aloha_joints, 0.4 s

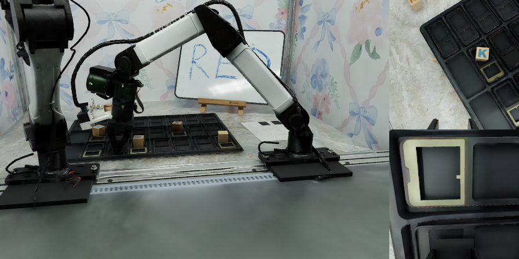R joints 73 133 105 -50 0 -16, 143 170 22, 4 21 -98, 100 -3 4, 30. L joints 25 61 63 -68 23 52, 236 337 216, 50 -20 -84, -51 -85 -10, 27. Camera -756 90 373, 93 -15 -32, -16 -99 0
[0.443, 1.059, 1.096, -1.182, 0.402, 0.902, 0.28, 1.272, 2.318, 1.836, -0.870, -0.005, -0.287, 0.32]

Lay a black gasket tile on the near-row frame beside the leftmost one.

[0.443, 1.059, 1.096, -1.182, 0.402, 0.902, 0.29, 1.269, 2.318, 1.838, -0.851, -0.055, -0.296, 0.26]
